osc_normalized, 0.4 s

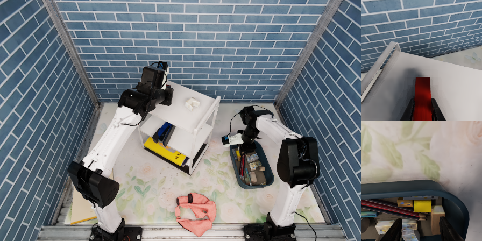R 366 -251 75, -1 7 -100, 100 2 -1, 49. L 461 114 369, 81 -23 -54, -28 -96 -1, 20. Camera -125 63 893, 64 -2 -77, -1 -100 1

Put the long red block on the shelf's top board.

[-0.005, -0.005, -0.002, -0.009, 0.003, 0.003, -0.04, 0.001, 0.002, -0.002, 0.000, 0.000, 0.000, 0.88]
